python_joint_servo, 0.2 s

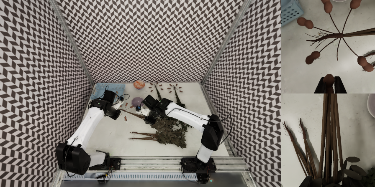R joints 50 102 88 -56 -6 -18, 250 20 147, 13 31 -94, 93 -36 1, 51. L joints -13 74 68 -64 2 19, 275 240 177, 30 -11 -95, -52 -85 -6, 13. Camera -115 55 888, 63 2 -78, 0 -100 -2
right.servo_j([0.877, 1.788, 1.539, -0.985, -0.098, -0.312])
right.gripper.move(0.051)
left.servo_j([-0.220, 1.299, 1.182, -1.111, 0.041, 0.329])
left.gripper.move(0.013)

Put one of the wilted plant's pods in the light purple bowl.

right.servo_j([0.881, 1.789, 1.543, -0.974, -0.100, -0.296])
right.gripper.move(0.047)
left.servo_j([-0.290, 1.459, 1.418, -1.225, 0.023, 0.297])
left.gripper.move(0.009)
